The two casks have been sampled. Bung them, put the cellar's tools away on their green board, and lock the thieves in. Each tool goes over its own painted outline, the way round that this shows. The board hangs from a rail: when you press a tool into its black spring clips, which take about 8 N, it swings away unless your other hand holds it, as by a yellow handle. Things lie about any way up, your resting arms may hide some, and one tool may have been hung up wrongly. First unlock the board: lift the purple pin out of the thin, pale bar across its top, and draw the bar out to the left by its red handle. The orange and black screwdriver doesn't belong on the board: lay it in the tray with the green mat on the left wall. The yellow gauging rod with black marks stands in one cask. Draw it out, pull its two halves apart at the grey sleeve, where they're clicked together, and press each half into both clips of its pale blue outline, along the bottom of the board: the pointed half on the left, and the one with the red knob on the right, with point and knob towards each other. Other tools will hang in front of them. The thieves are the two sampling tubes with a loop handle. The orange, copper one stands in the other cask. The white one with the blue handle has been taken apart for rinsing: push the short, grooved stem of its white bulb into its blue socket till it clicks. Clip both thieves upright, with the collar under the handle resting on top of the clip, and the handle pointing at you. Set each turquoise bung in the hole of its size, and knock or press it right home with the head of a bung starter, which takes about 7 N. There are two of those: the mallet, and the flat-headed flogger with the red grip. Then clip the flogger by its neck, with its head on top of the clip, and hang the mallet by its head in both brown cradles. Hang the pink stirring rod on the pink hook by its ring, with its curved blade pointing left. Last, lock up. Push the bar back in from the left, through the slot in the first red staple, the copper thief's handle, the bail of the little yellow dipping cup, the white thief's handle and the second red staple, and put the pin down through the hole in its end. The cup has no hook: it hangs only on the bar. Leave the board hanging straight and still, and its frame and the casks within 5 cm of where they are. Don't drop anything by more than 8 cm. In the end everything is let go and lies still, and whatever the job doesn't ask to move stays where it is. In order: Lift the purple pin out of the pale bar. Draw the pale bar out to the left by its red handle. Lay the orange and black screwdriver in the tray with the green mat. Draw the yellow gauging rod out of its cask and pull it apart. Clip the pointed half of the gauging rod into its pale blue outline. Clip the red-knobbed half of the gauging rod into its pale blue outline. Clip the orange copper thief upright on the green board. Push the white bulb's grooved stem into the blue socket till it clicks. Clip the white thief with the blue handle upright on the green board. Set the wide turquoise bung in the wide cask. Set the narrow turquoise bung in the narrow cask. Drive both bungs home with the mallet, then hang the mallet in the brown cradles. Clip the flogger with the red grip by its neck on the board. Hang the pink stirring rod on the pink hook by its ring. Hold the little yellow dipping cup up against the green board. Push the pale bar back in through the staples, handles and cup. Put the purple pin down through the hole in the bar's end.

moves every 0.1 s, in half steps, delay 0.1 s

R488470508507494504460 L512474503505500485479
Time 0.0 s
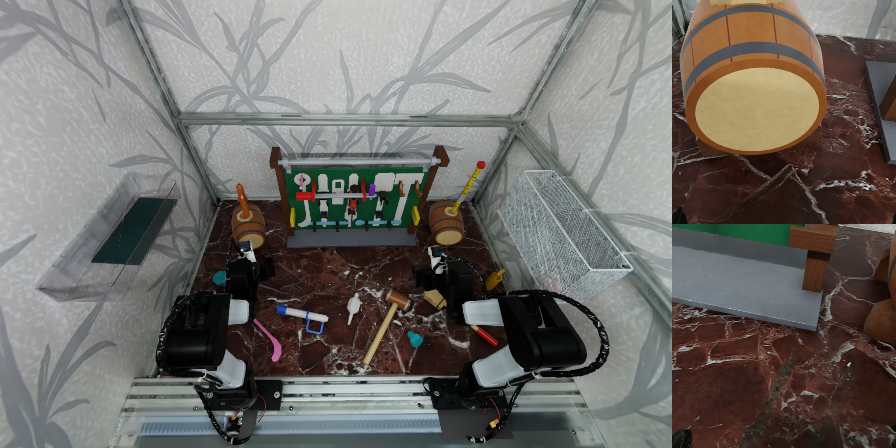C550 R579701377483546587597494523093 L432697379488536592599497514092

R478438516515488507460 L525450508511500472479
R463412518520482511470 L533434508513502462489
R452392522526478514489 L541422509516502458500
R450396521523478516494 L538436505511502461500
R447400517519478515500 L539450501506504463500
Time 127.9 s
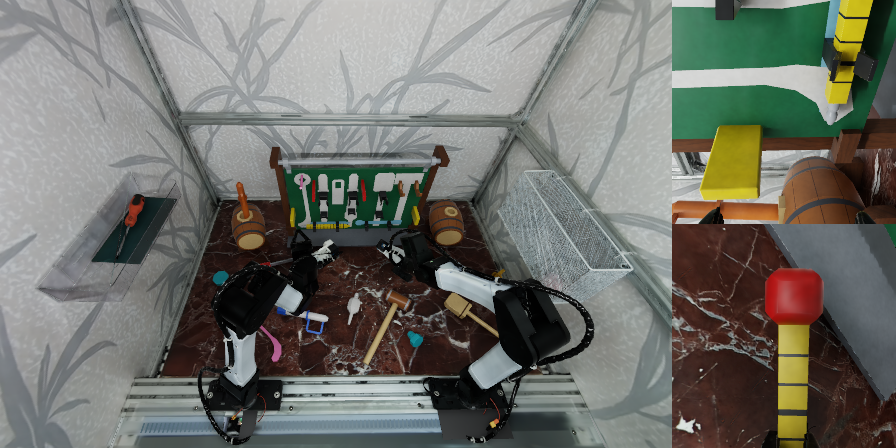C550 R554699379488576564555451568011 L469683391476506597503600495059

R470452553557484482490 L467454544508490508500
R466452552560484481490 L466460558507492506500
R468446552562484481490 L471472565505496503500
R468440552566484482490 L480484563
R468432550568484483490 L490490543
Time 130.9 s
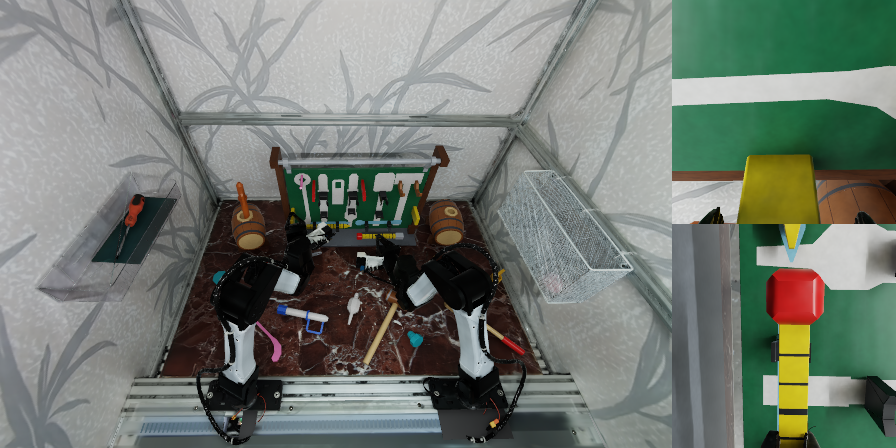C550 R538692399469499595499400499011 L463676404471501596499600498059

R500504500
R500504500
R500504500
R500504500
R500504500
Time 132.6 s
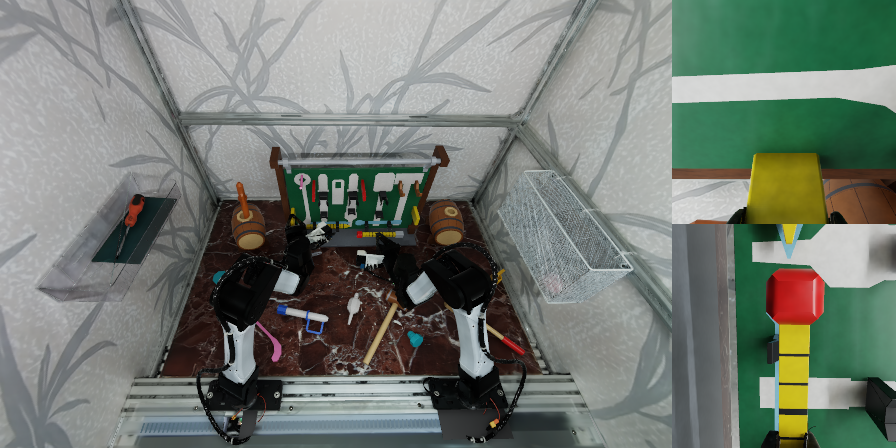C550 R538692401470498595500400498011 L463676404472501596500600499036

R499506512 L500502500500500502465
R499504514 L500502502
R498502510 L502502500
R499506504 L502502500
R500508500 L500502500
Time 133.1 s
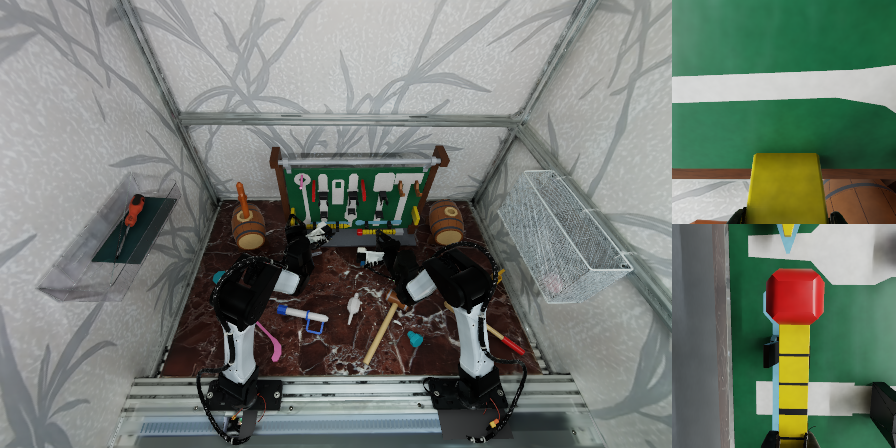C550 R539692403469499595499400499011 L463676404472501596500600499036

R500506500
R500504500
R500504500
hold
hold
hold
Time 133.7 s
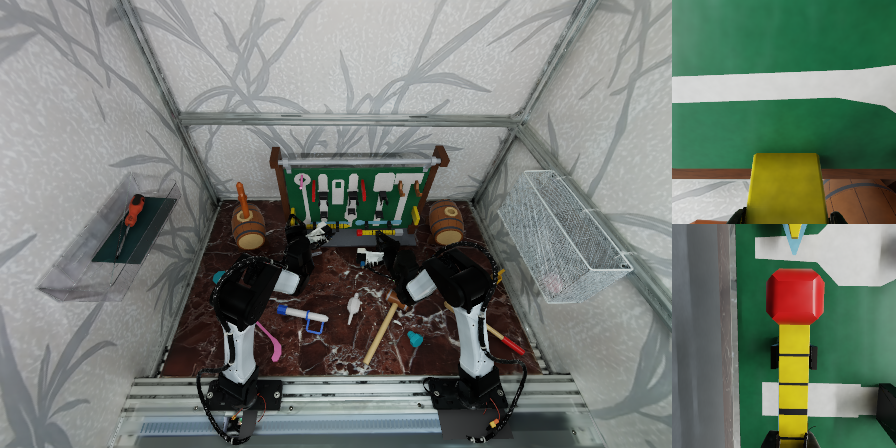C550 R538693403469500595500400500011 L463676404472501596500600499036

hold
R499500504
R500498508 L500504500
R499498514
R498498518
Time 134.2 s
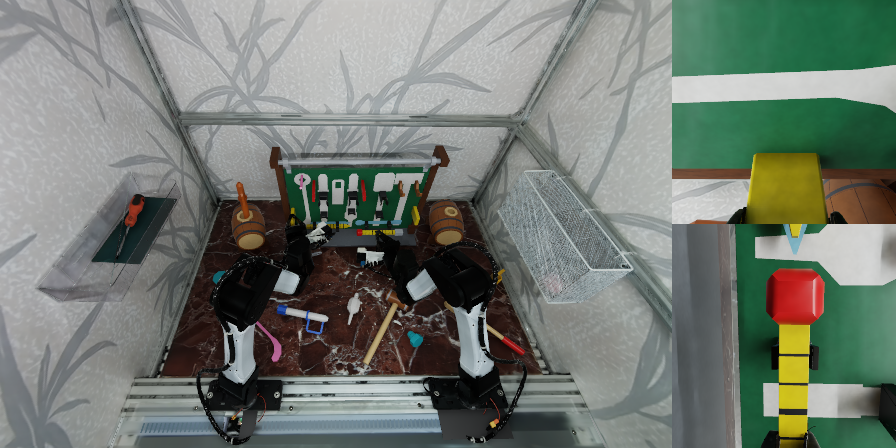C550 R539692404469500595500400500011 L463676404472501596500600499036

R499500522
R501502525
R502502527500502500490 L498504498498498500490
R504498528 L499506496
R505496532 L499506494
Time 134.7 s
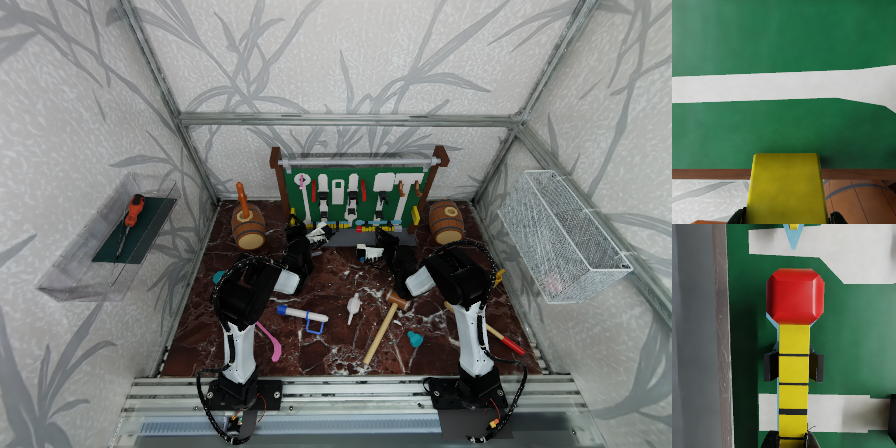C550 R538693407468500595500400500011 L463676404472501596500600499036

R510492537502506500490 L497508493498496502490
R512492536502506500490 L498510491
R513496532502506500490 L496510491496494501490
R511494523502506500490 L494510490496494501490
R513492523502508500507 L492512488496494501490
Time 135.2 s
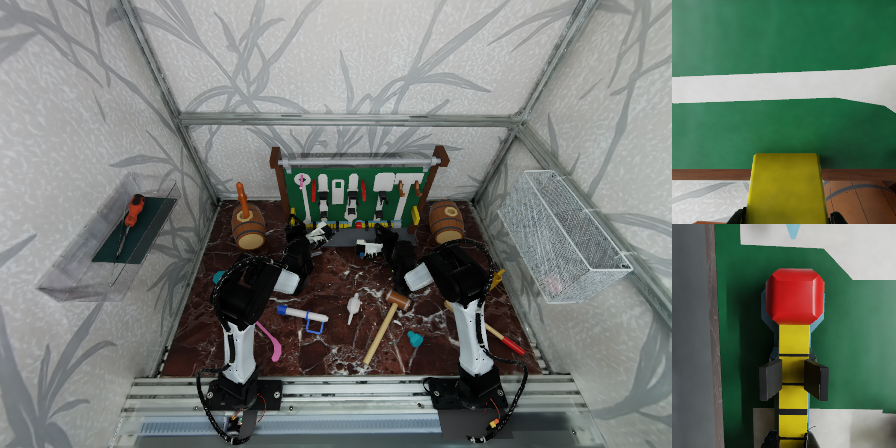C550 R538692411468500595501400500011 L463676404472500596499600500036

R515492524502508500500 L491512486496492501490
R513492523502508500500 L491512486496492501490
R515492524502508500500 L491512486496492501490
R515490524502508500500 L493512486496492501490
R513492523502508500500 L493512486496492501490
R510494519502506500500 L492510490496492501490
R507496514 L494508492496494499490
R506496512502504500500 L495506495
R503498507500502500500 L495506495498496500490
R500502502 L497504497
R498502500 L496504499
L497502497
L498504498
L498504498
L497504497
L496504499
L497502497
L498504498
L498504498
R500502500500500500515 L497504497
R500502500500500500515 L497504497
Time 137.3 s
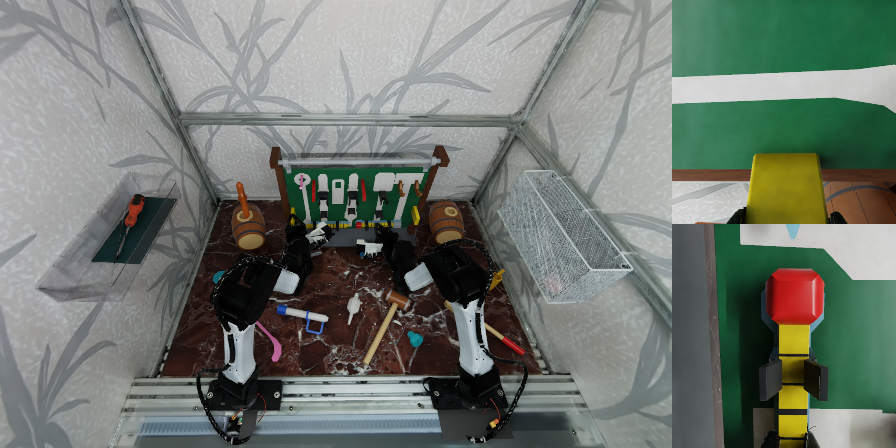C550 R538692412468500595501400500013 L463676404472500596499600500036

R500500500500500500510 L497504497
R500500500 L496504499
L496502499
L496502499
R503494488 L496504499498498500523
R508490475502500500500 L496504499498498500523
R513492462 L501480480507498495521
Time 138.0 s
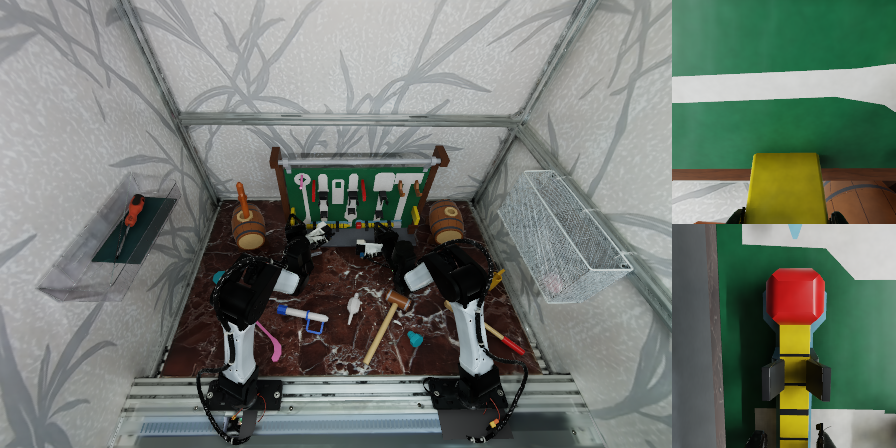C550 R538693411468500595501400500024 L462676404471500596499600499047

R519488451 L515456462514504491500
R518480455 L520442457519508488500
R518484457 L527432447524508483477
R516480458503502503500 L526438438523508481477
R511472468505500503500 L521456443522506468488
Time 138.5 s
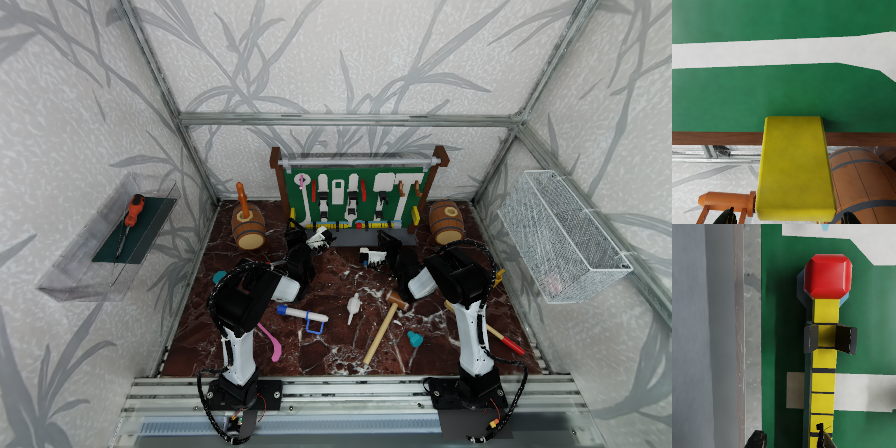C550 R541697404469504595499400503025 L463674396468499595500600501041

R505466479507500504500 L512462456525506454500
R501460488509500504500 L495466476523504446500
R500464490509500504500 L483476486519502443500
R500466490507500504500 L477472495522504441500
R500466490507500504500 L471472500522506439500
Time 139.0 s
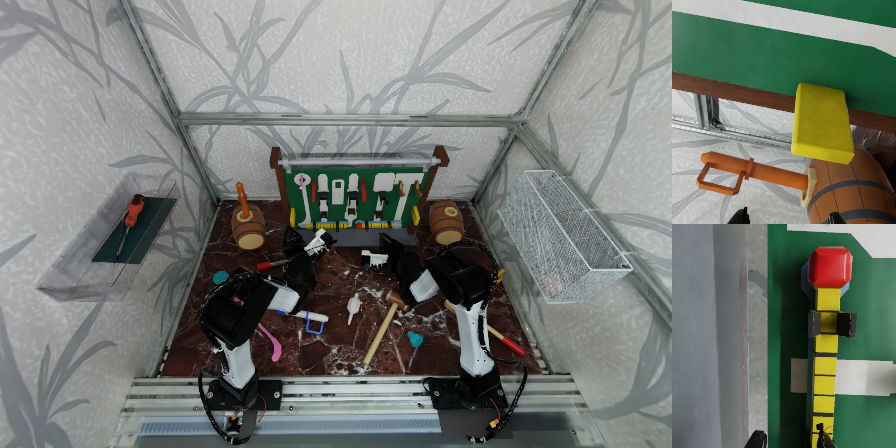C550 R543696402469503595499400503025 L462670388465497594524596512035

R500472492505500503500 L460472503524506440500
R499482494 L456470504524506440500
R501496496 L460468503526508440500
R500506498 L465468502526510440500
R500504500 L467468501526512440500
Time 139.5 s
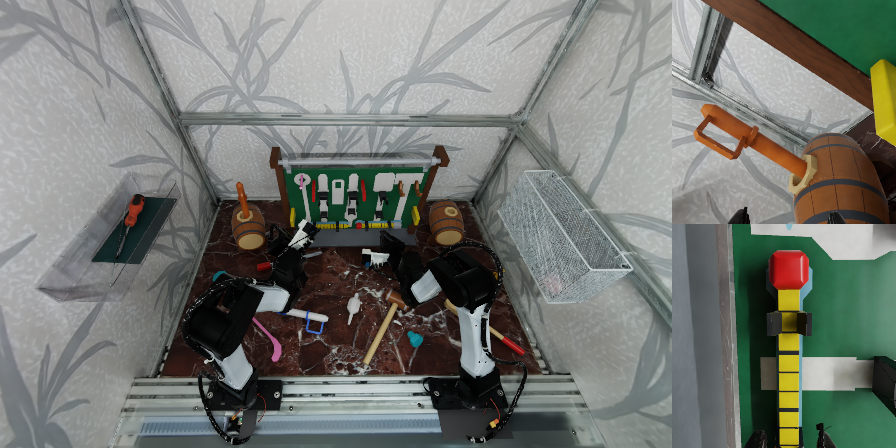C550 R543692401469500595501400500025 L452666387458496591553581527035

L467470499527514443500
L468472495527514443500
L471476491527514443500
L476476490527514443500
L476476490527512443500
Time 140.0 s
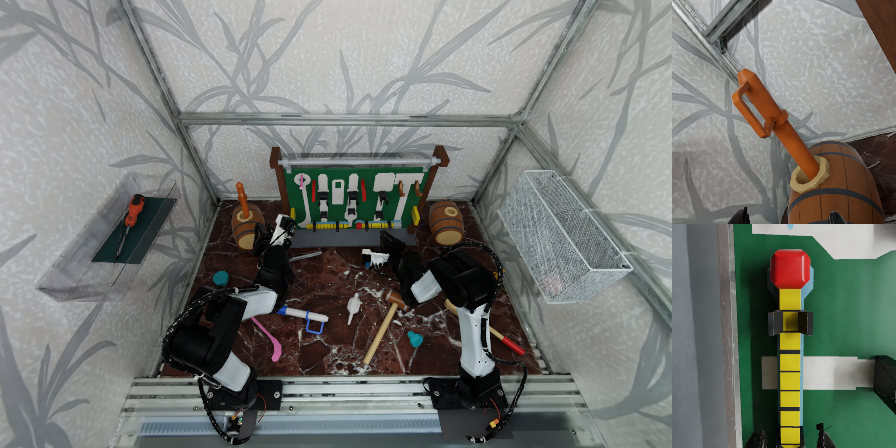C550 R543692401469500595501400500025 L443661385456495589572557539035

L479480495527512445500
L478486499527512445500
L482488514527514445500
L484488527527514447500
L496488528521514460500
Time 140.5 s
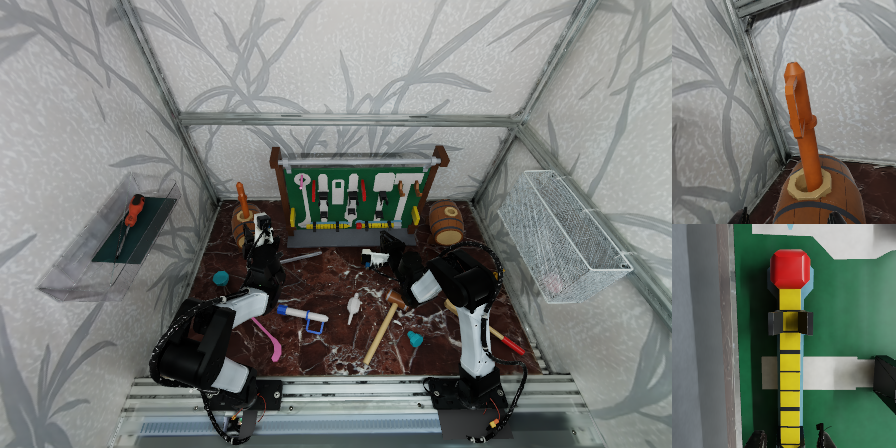C550 R543692401469500595501400500025 L436658383452494588584524548035

L503490533514514473500
L508500537508514483500
L506508538502514490500
L506508536499514494500
L507502532501514494500
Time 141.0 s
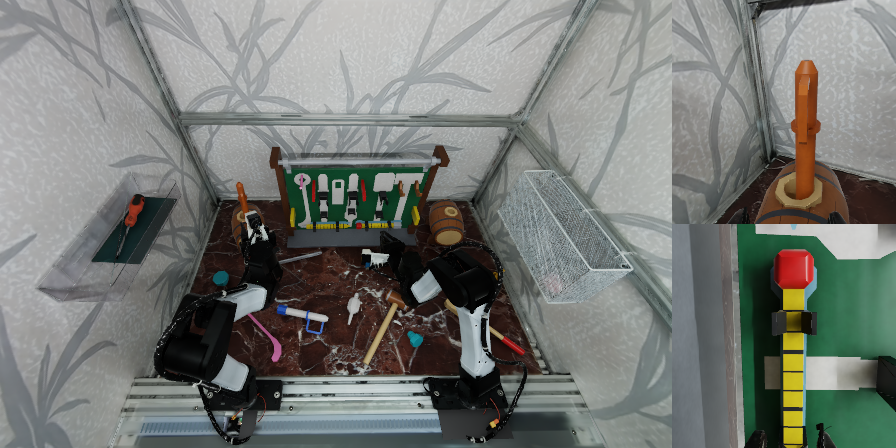C550 R543693401469501595501400501025 L433659386451495587587510549035

L507500532501514494500
L507502532501514494500
L507502532499512496500
L508500527501512496500
L511496523501512496500
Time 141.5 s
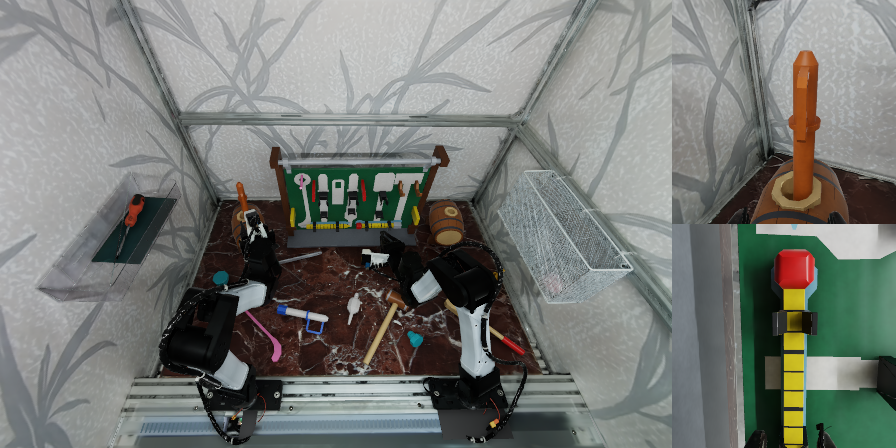C550 R543693401469501595501400501025 L432661389451496587587509549035

L510496519501512496500
L510494519501512496500
L510494519503512497500
L510492519503512497500
L511494517502510498500
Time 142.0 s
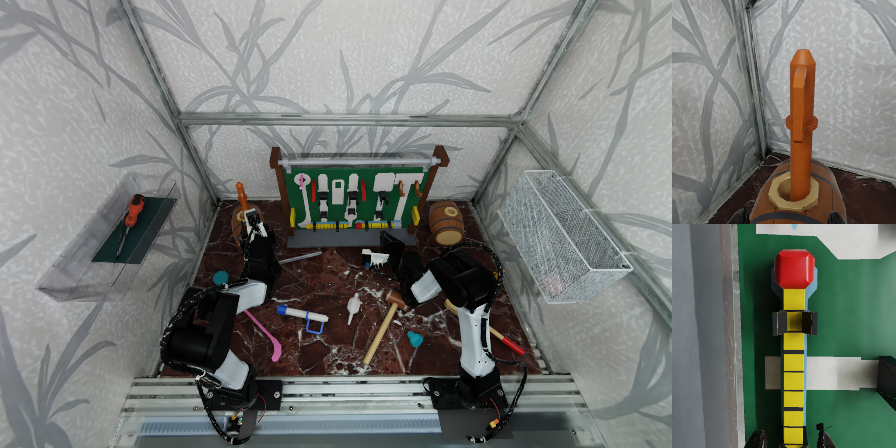C550 R543693401469501595501400501025 L432661390452497588587509548035

L510496510500508498500
L507500506498506500500
hold
hold
L498496498
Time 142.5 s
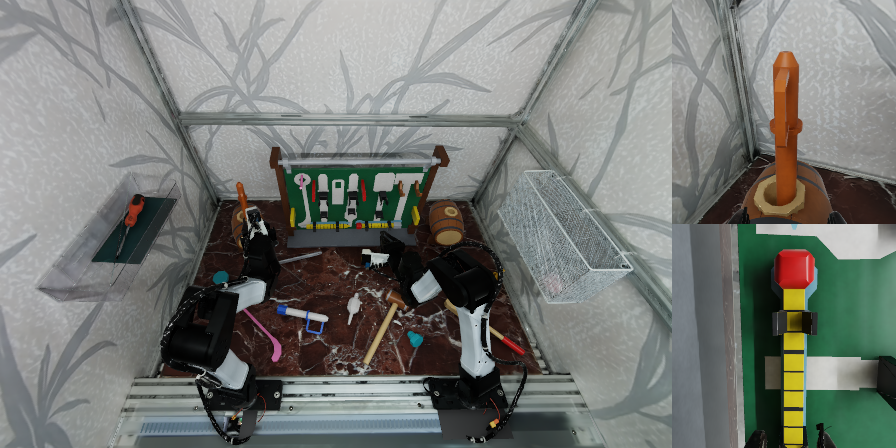C550 R543693401469501595501400501025 L434661392457498590590508544035

L498494498
L498494498
L498494498
L498494498
L498494498
L498494498
L498494498
L498494498
L498494498
L498494498
L498494500
L500496500
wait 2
